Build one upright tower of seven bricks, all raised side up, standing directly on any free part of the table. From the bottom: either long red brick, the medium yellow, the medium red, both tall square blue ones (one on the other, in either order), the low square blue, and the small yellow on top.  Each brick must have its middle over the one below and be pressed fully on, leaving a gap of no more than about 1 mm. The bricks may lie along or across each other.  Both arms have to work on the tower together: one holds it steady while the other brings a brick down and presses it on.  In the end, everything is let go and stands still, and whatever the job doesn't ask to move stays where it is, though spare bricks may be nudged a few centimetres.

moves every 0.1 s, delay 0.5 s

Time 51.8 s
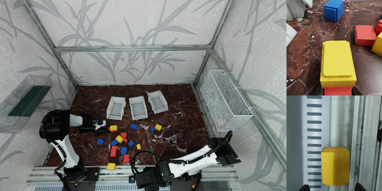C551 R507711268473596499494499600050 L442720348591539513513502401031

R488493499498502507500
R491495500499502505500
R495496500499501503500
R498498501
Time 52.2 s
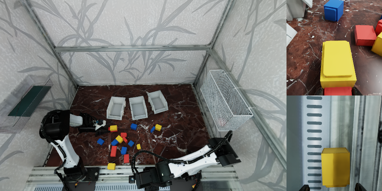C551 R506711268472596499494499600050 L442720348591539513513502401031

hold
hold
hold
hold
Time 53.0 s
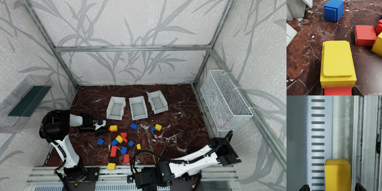C551 R503709267465594498496501600050 L442720348591539513513502401031

R496505503501494500500
R497508501500494499500
R499511499500495499500
R500511498500496499500
R500511497500497499500
R499511497
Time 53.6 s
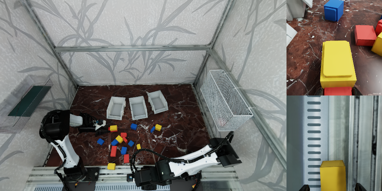C551 R502709269464593498496500600050 L442720348591539513513502401031

R500512498
R500512498
R500512498
R499511498
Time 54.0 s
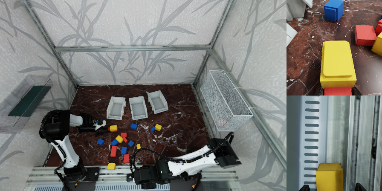C551 R501711270464593498493500600050 L442720348591539513513502401031

R500512498
R500512498
R500511498
R500508498
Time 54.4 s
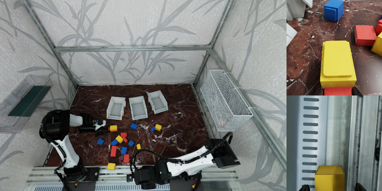C551 R501713270464593498492500600050 L442720348591539513513502401031

R500505498
R500504498
R501504498
R502504498
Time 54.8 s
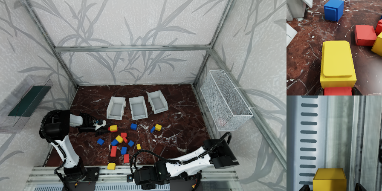C551 R501716270465593498492499600050 L442720348591539513513502401031

R502504499
R502503499
R501502499
hold
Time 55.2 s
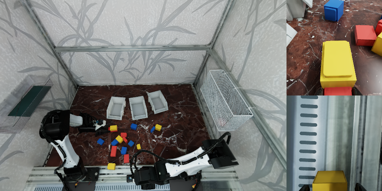C551 R501717269464593498492500600050 L442720348591539513513502401031

hold
hold
R500500499500500499460
R500500499499499498460
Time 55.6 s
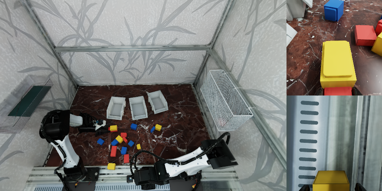C551 R501718269465594497491500600050 L442720348591539513513502401031

R500500499499499499469
R500499499499499499470
R500499499499500499470
R500499499499500499470
R501494500500499499490
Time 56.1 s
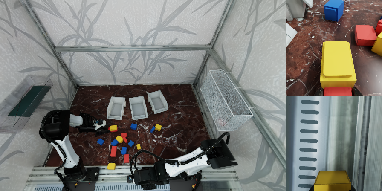C551 R501718269465594497491500600031 L442720348591539513513502401031

R501489501500498500490
R501486504501492501490
R498483506501487502490
R497485507501480503490
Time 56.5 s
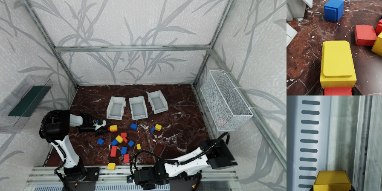C551 R501718269465594496490500600031 L442720348591539513513502401031

R496489506501475503490
R498492505501472503490
R498494504501470503490
R498494503501469503490
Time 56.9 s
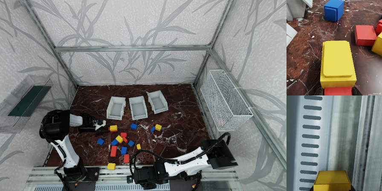C551 R502717269468595495487501599031 L442720348591539513513502401031

R498495503501468503490
R498495502501468503490
R499495502501467503490
R500496502500468503490
